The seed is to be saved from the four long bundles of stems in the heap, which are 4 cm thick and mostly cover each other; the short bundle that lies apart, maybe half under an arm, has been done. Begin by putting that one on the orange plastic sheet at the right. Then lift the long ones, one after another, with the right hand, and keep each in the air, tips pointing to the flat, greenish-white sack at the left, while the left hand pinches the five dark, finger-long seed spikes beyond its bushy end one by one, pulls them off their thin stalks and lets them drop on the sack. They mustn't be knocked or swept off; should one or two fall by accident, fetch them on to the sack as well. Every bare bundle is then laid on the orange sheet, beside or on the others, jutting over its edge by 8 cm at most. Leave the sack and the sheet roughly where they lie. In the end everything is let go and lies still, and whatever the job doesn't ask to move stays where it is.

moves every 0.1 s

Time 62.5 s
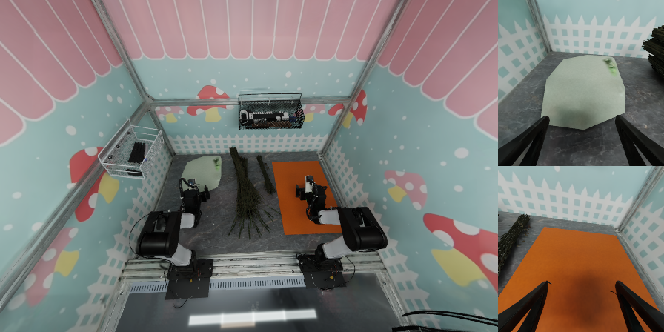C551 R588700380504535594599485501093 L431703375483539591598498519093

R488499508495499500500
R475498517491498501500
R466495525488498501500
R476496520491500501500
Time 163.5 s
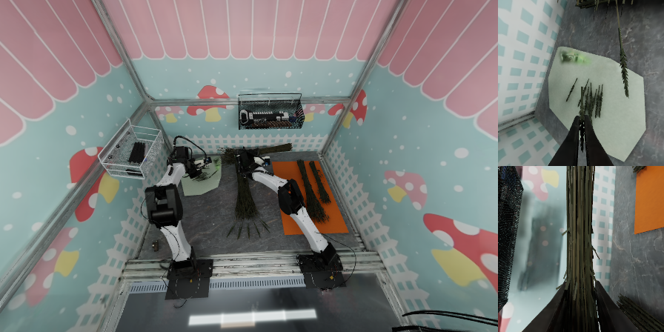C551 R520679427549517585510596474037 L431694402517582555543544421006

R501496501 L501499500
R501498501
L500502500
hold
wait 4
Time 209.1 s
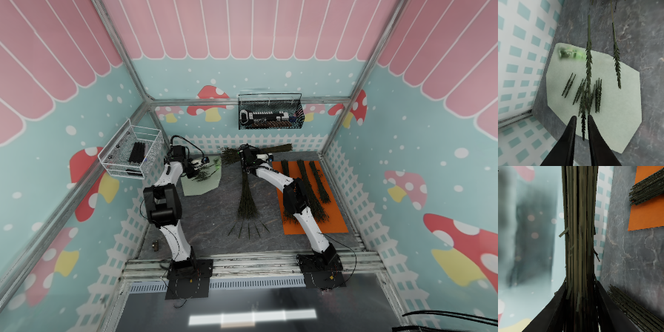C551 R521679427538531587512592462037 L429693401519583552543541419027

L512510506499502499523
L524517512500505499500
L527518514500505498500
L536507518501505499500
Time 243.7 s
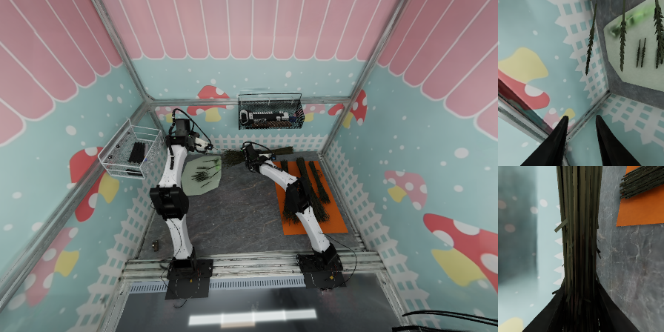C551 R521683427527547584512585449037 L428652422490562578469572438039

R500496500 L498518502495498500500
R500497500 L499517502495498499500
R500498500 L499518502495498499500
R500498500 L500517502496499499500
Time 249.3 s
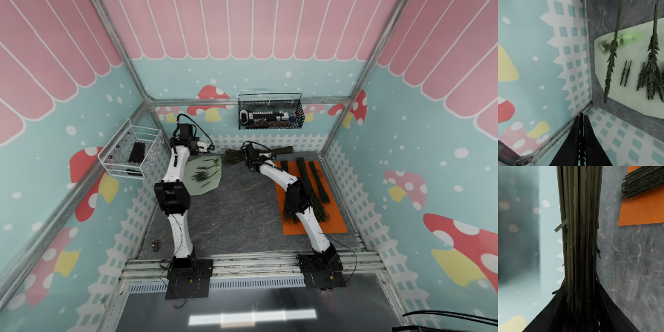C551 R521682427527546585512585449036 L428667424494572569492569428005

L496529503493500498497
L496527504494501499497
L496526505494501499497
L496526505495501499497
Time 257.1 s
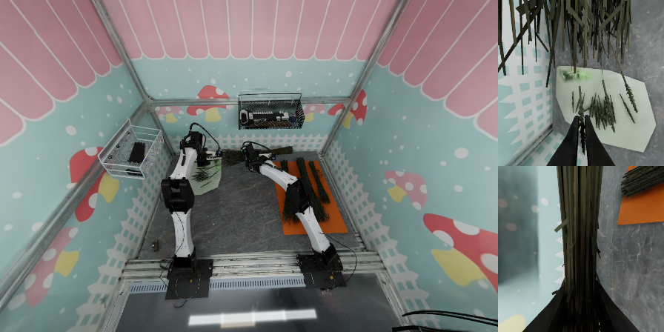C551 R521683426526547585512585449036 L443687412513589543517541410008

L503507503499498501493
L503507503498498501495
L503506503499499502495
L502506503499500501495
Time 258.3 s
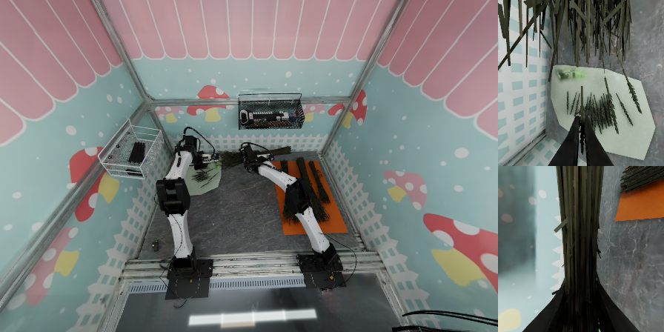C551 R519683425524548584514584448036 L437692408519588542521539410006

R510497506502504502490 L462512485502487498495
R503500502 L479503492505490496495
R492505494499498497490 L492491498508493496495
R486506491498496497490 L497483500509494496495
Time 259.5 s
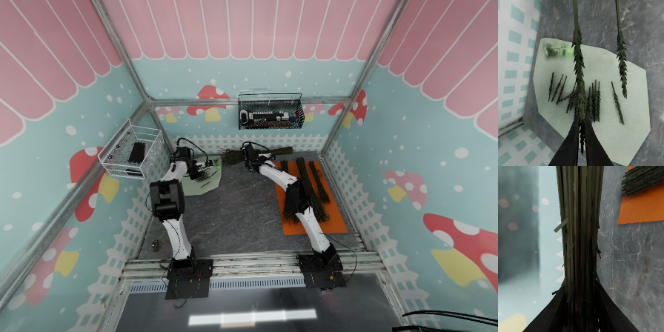C551 R520682426526546585512586450036 L430702403517588545538537415006

R502501501 L497482499505500497495
L497482499505500497495
L497485499504500498495
L499491500
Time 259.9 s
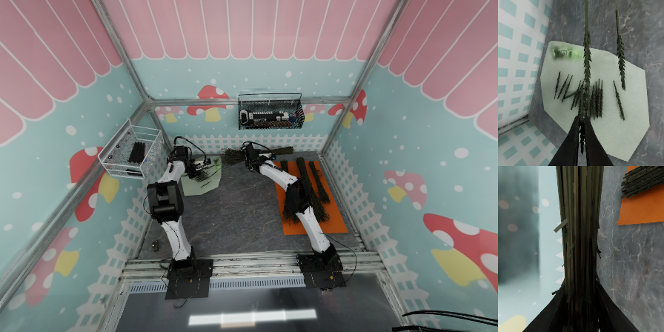C551 R521682427526546585512586450036 L429698403518585549539539417006

hold
L501503499
L500504499
L500504499
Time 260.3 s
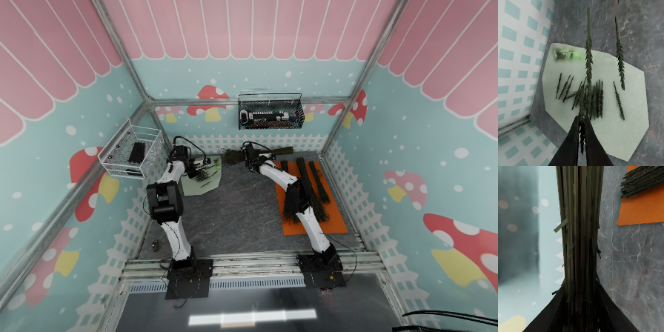C551 R521682426526547584512585449036 L429697403519585549539540417006

L500503500
L500502500
L500502500
L500502500
L500502500
L500502500
L500502500500500500534
L500502500500500500534
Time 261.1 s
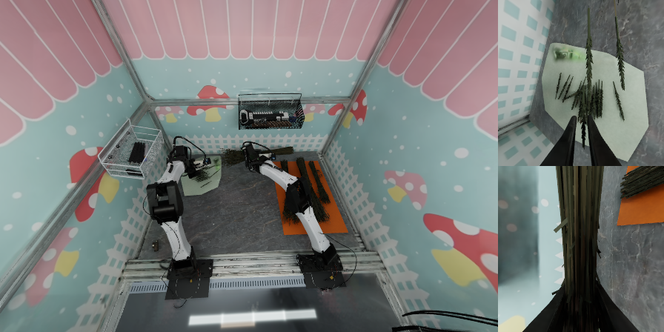C551 R521683426526547584512585449036 L429697403519585549539539417027

L514507505501501500523
L527512509501503500500
L526512509501503500500
L533506512
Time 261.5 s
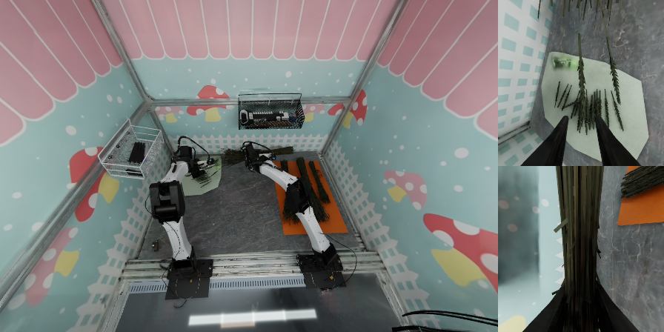C551 R521682426526547584512585449036 L435698404521584550537541416038

L533502515
L525501514
L521496514500498501495
L515494510500497501495
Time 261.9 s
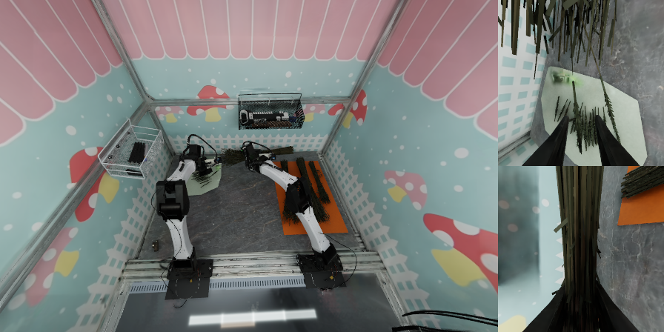C551 R521682426526547585512585449036 L445698408523583550535541416036

L509496507499497501487
L505500505498497501489
L502503503498498501471
L500505502498498501476
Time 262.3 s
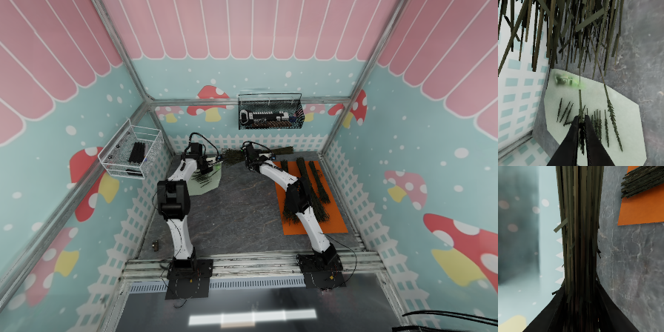C551 R521682426526547585512585449036 L447696409522583551536542417008

L500504502498498501493
L501504502498499501495
L501504501499499502495
L500504501499500502495
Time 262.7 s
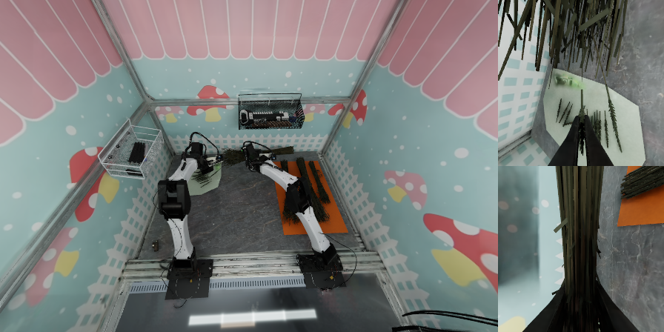C551 R521682427526547584512585449036 L447696409522584551537541417006

L486505496
L476505492
L472506489
L466507489
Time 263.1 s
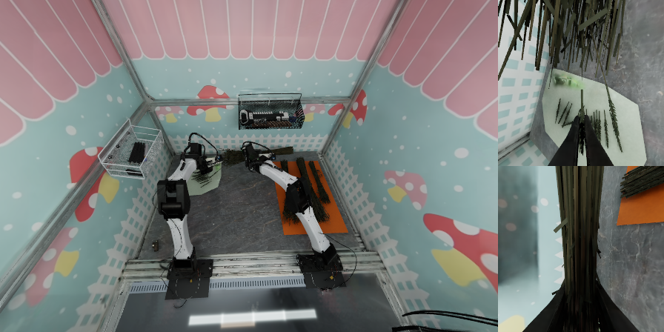C551 R520683426526547584513585449036 L446697408524583550536540416006

L464505490
R503497502 L463501493500498503495
R506496503 L463501493500496504495
R506497502 L466501494500496503495
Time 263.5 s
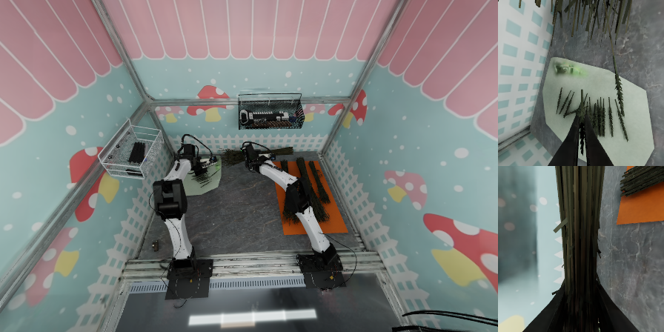C551 R521683426526547584512585449036 L438698408522584550537540416006

R501497500 L481501494
R497498497 L490500494
R497498497 L492500494
R496498497 L492500494
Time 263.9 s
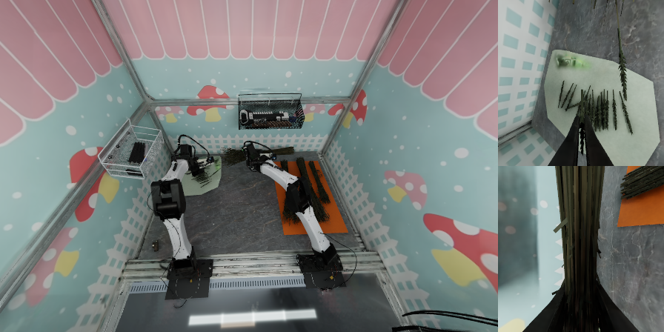C551 R522683427526547584511585449036 L433699408519584551538541417006

R497498497 L492500494
R498498498 L495500495
R500499499 L498500495
R502499499 L500500495
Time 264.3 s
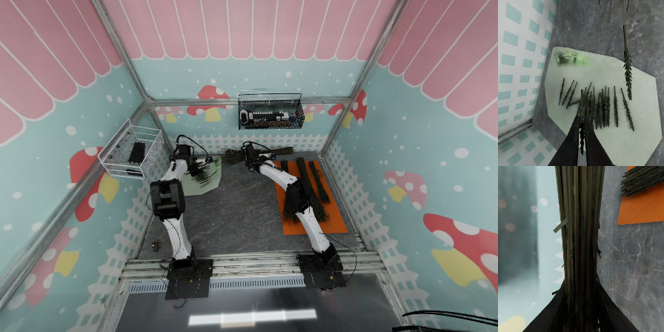C551 R521683427526547584512585449036 L431699407519584551538541417006

R502499500 L500500495
R502499500 L500500495
L500499496
L500498497
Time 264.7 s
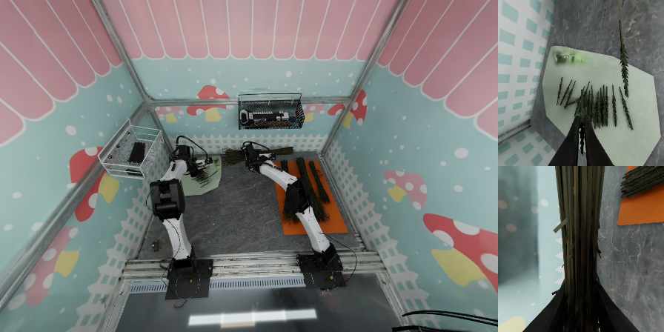C551 R521683427526547584512585449036 L431700407520584550537540417006

L501496498
L502496499
L501496500
L500495501
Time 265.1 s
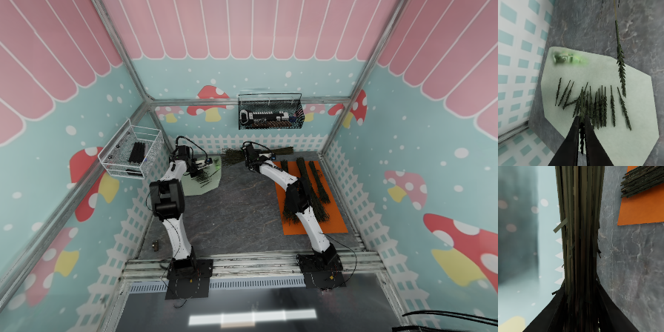C551 R521683427526547584512585449036 L431700406521584549537540416006

L500495500
L500495500
L500495500501500500540
L500496500501500500540
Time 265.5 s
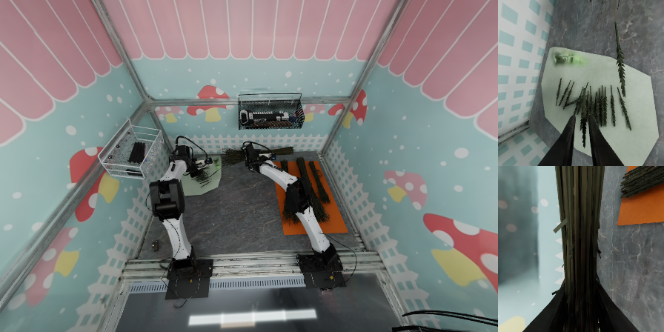C551 R521683427526547584512585449036 L431700406521584549537540416018

L509507494502497497540
L517520488504493494518
L520525487504492493511
L524524494507490492500
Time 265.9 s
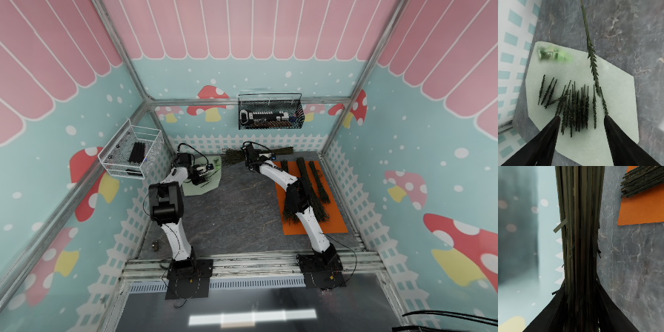C551 R521683427526547584512585449036 L434706399522585548542536417062

L526519501511489491500
L523515502512488492500
L530493519511491494484
L537471537510493497484
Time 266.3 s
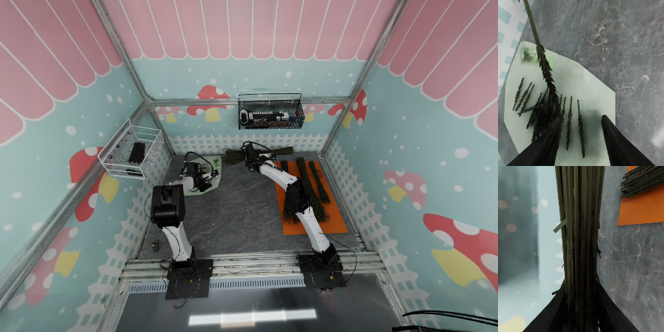C551 R521683427526547584512585449036 L444714394525581553551535422051

L533463541509495499479
L524469534506495500487
L507492517500494500483
L498508506496494501489
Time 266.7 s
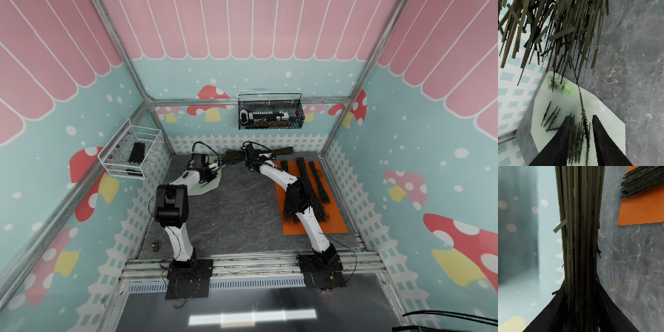C551 R521683427526547584512585449036 L453702404527574561551543426029

L497513503496495501471
L498512505497496501477
L498511506498496501493
L498511506498497502494
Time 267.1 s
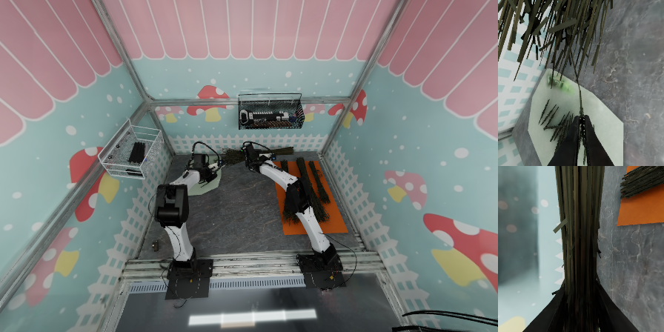C551 R521683427527547584511585449036 L452702404526576560554541426007

L497510505498497502495
L497509504498498502495
R497500500 L483510496499498502495
R496500501 L470512489499498502495
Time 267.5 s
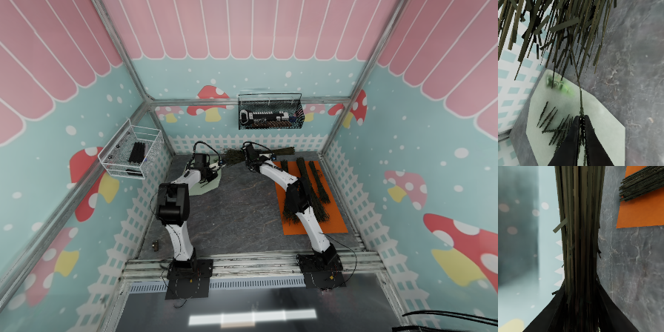C551 R522683426528546584512585449036 L453703405526576560554540426006

R497500501 L460515483
R497499501 L449516478498498503495
R499498502 L442508488498497504495
R501497502 L455493501
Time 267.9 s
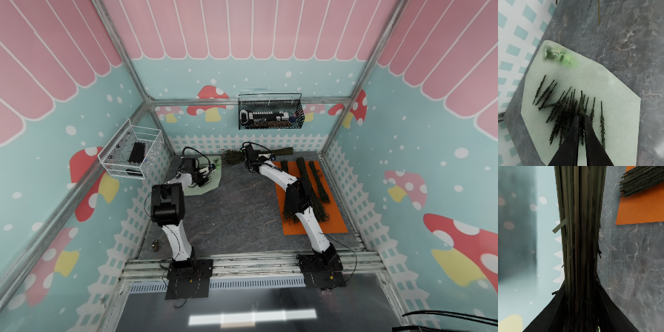C551 R520683426526548584513585448036 L435710400520579558558538428006

R501497502 L473484512504505500495
R501497501 L484484515504507499495
R500498501 L491489511502507497495
R500498500 L492492507501506497495
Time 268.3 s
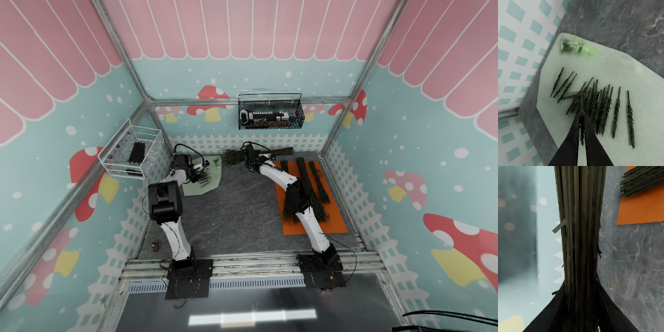C551 R521683426526547584512585449036 L427707406518578560557542429006

R500498500 L494492506501506496495
L496491505501506496495
L499491504501505496495
L500491503501505496495
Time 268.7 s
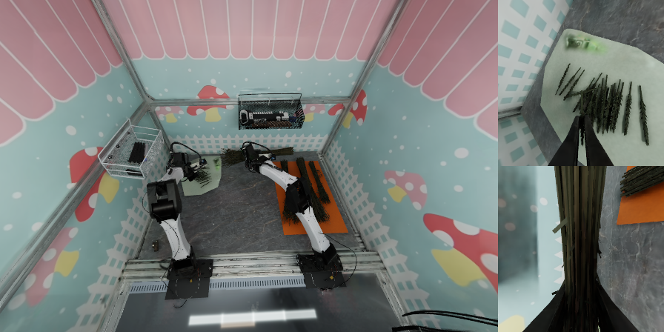C551 R521683426526547584512585449036 L423706408518578559556541428006

L500492503501505496495
L499492504502505496495
L500492503502504496495
L502493501502504496495
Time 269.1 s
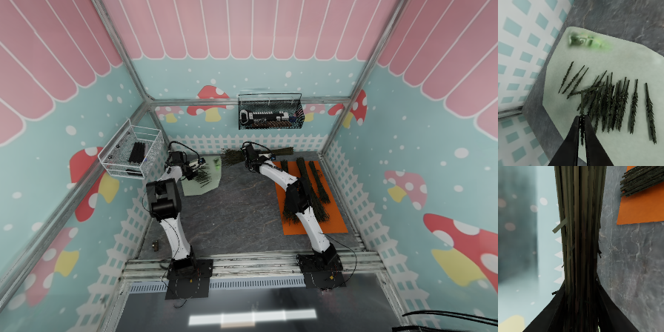C551 R521683426526547584512585449036 L421706409519579559556541428006

L505492501502504496495
L506492501502505497495
L506492501502505497495
L506493501502504497495
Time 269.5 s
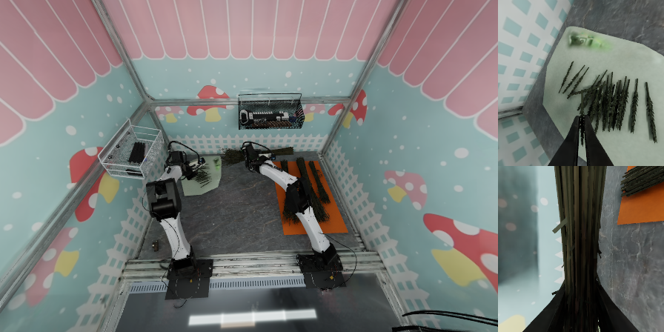C551 R521683426526547584512585449036 L421706409519579559556540428006

L506493501502504496495
L505494501502503497495
L503495501502503498495
L502496500
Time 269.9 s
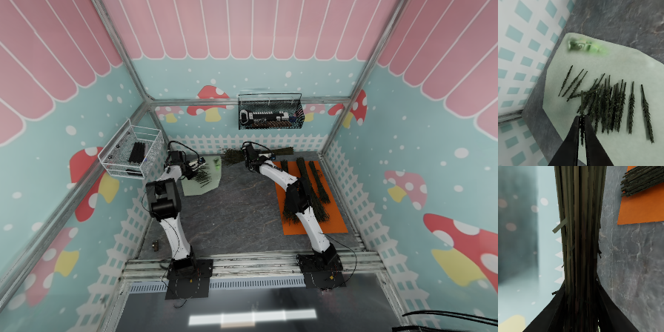C551 R521683426526547584512585449036 L422705409523577559555540426006

L501497500
L500498500
hold
hold
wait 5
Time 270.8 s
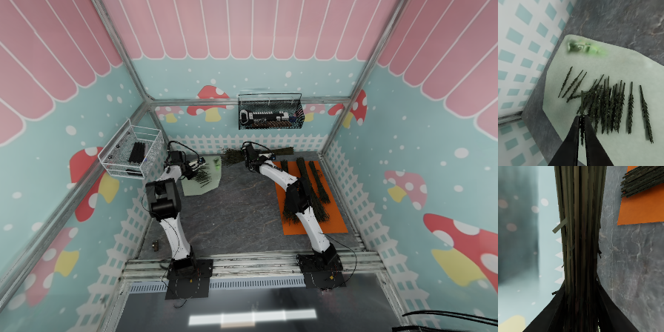C551 R521683426526547584512585449036 L423705409524577559554540426006

R511504495495493499490 L500498500500499500534
R523508490490486499490 L500498500500499500534
R530512486486480498490 L499498500500499500523
R529511489485477498490 L499498500
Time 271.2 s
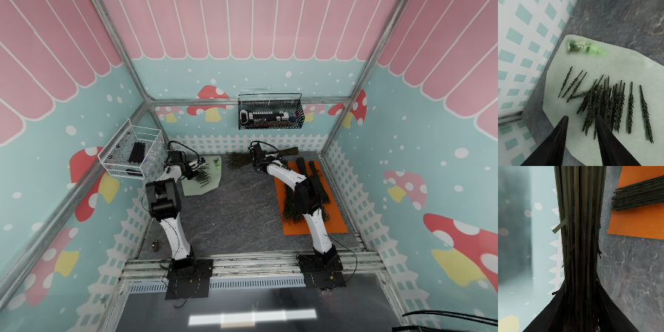C551 R531682422520554582517580443036 L423705409524577559554540426039

R520515489484474497490
R511522485482471496490
R508528481480470494490 L499498500
R508529477479470492490
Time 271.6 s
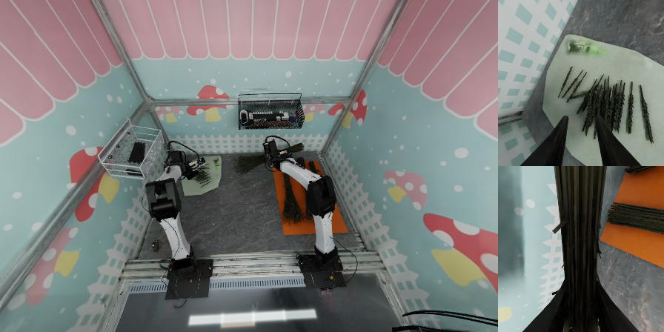C551 R539682420508563578529573438036 L423705409524577559554540426039

R509529473478470490490
R512528472478470490490
R513528470479471489490
R513529468479471488490
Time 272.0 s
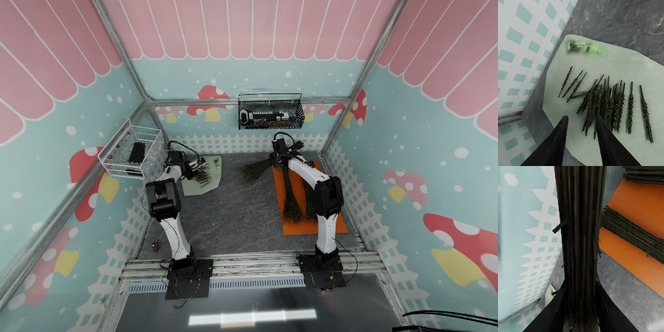C551 R546683415497575566551558437036 L423705409524577559555540426039

R512529466479470487490
R511529466479470487490
R512528466480470487490
R513523467482470487490
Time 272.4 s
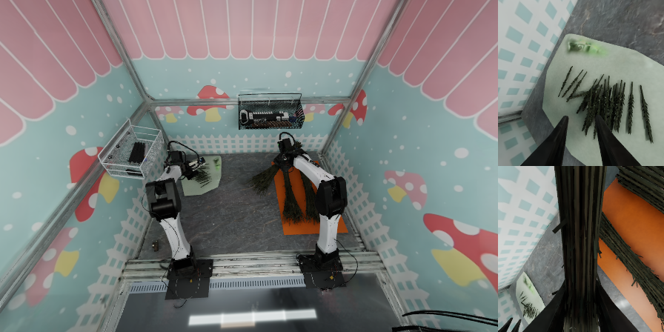C551 R552688408494585552572540443036 L422705409524577559555539426039

R513519467485470488490 L500498500
R514516467486469488490 L500498501
R515517466487469489490
R516523464486469488490
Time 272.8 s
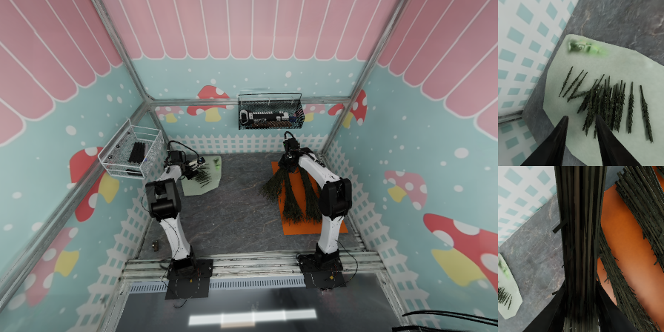C551 R557687403494589546586528457036 L422704409523577559555540426039

R517530462486468489490
R518532462487468490490
R519532463488467492490
R519529464490466494490
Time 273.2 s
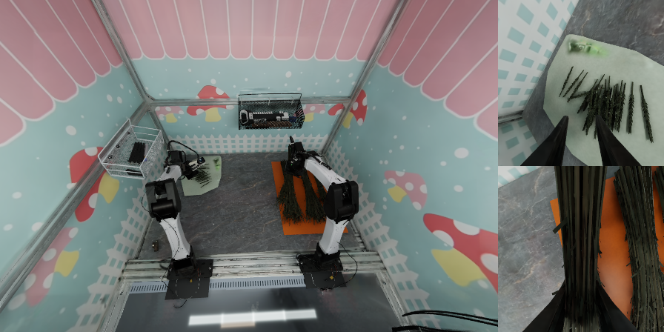C551 R566692394495593536598513482036 L422704409523577559555540426039

R509534473492474497490
R499539482493481500490
R491538490494488502490
R488537494495491503490
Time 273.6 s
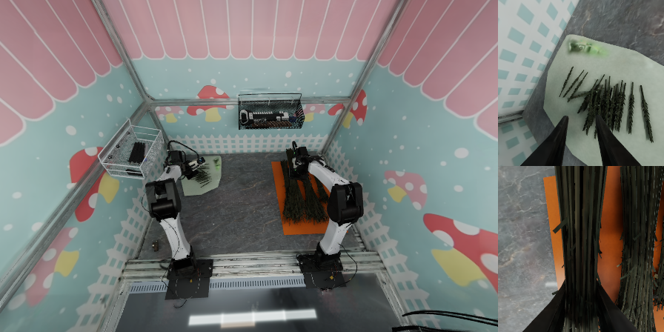C551 R570697390494594534600508496036 L422704409523577559555540426039

R488536494494493504490
R488537493493494503490
R488537492492495503490
R489537490492495503490
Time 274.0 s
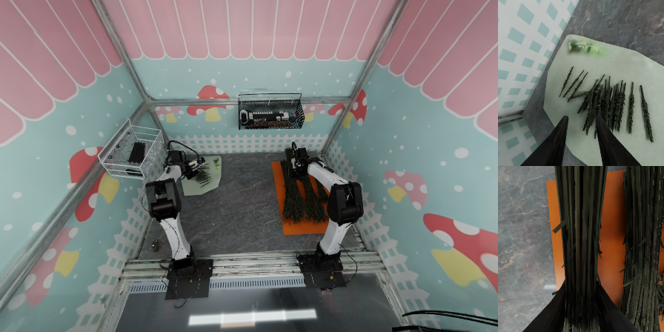C551 R570698392493593537600509497036 L422704409523577559555540426039

R489540489491495503490
R489541489490496503490
R489542489490496503490
R489541489490496503490
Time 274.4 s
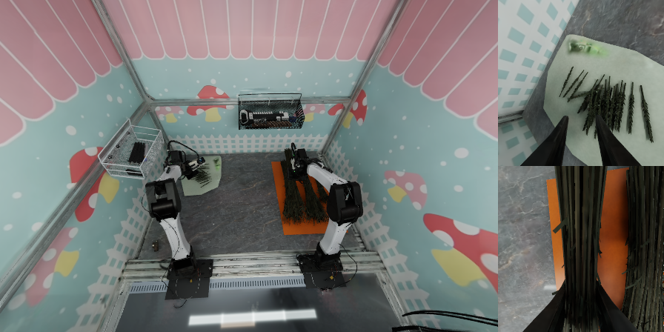C551 R569700392492593537600509498036 L422704409523577559555540426039

R489540489490496503490
R490539489490496503490
R490539489490496503521
R490538489490496503521
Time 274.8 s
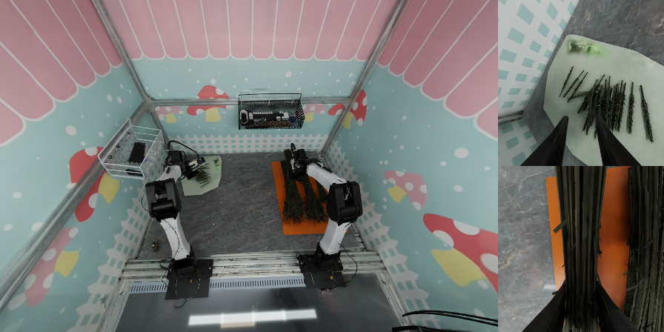C551 R569701392492593536600509498037 L422704409523577559555540426039

R490537489491496503518
R491536487490496502500
R491536485489496502500
R493531486490496502500
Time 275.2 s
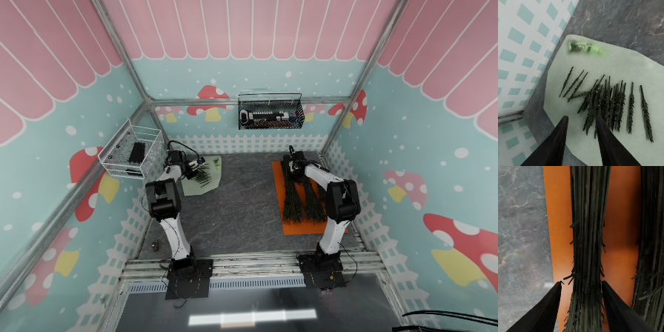C551 R568707391491594533600510499055 L422704409523577559555540426039

R495519490493497502500
R496508494496498502500
R497502497
R498501497
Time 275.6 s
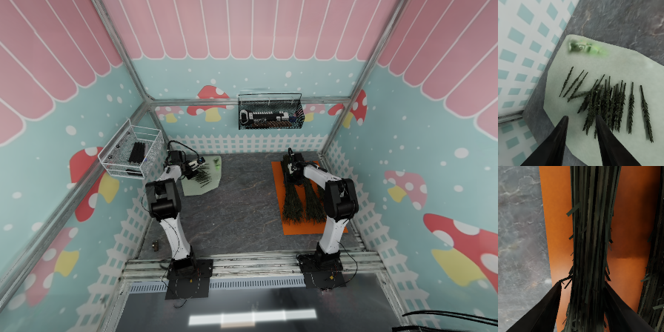C551 R567710390490595530599511500055 L422704409523577559555540426039

R499501498
R499501498
R500501498
R500501498
R500500498
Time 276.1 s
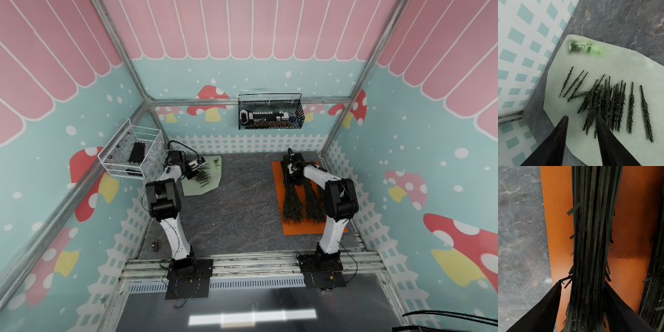C551 R567710389489595529599511500055 L422704409523577559555540426039

hold
hold
hold
hold
R501498501
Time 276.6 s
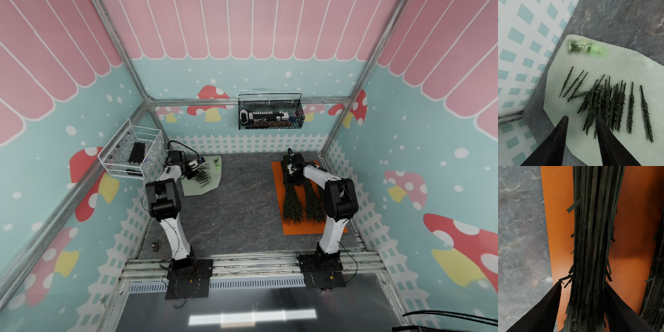C551 R566710389488595528599512501055 L422704409523577559555540426039

R502486499501501499514 L499488496
R503474496501500499514 L498477492
R504458496502501499508 L496465489
R504442499505501499500 L495457488
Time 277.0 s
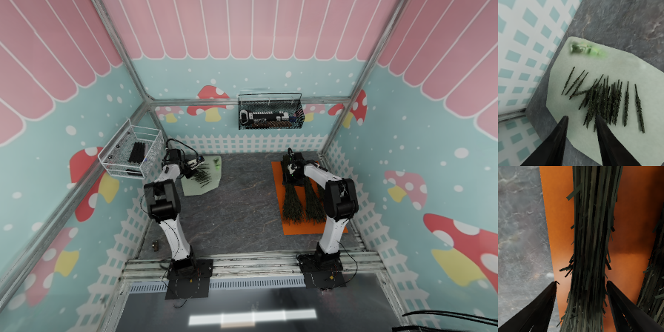C551 R566707386488597523599512500069 L422698408523577559555539427039

R504431500506501499500 L495456487
R504427500506501499500 L496461485
R505447499504501499500 L499479487
R506470495 L501492490498503499500
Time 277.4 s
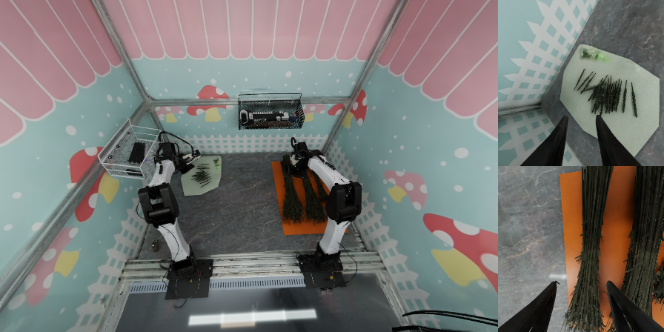C551 R566690388487595527599513501069 L419686406521576561556542429039

R506486493 L503502492498503499500
R506489496 L504503495498503499500
R505488500504501499500 L503502496499503499500
R504487503505501499500 L503501497
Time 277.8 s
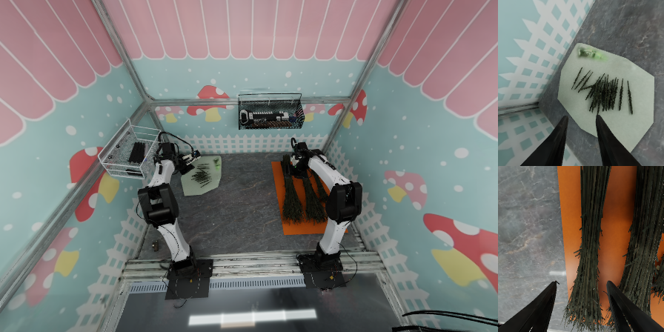C551 R566690386488596524599512500069 L420686405522577560556540428039

R504487503505500499500 L503501498
R504489503505500499500 L502500499
R503494503504500499500
R502498503
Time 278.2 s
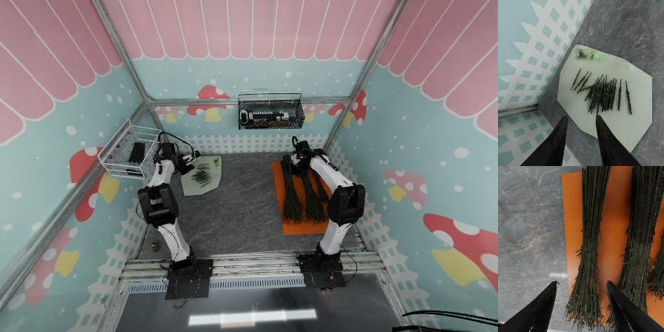C551 R566686386487595528599513501069 L420686404524577559555540426039

R502502503
R501504502
R501504501
R501504500
